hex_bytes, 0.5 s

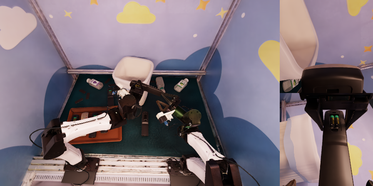R 111 584 409, -75 -21 62, 24 -97 -3, 78. L -17 540 470, 21 -1 98, 27 -96 -6, 49. Camera 895, -1 79 61, 100 1 0

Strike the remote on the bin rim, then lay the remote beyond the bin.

7677DD9AA8007F380B45E8067FD8058027F480BED1
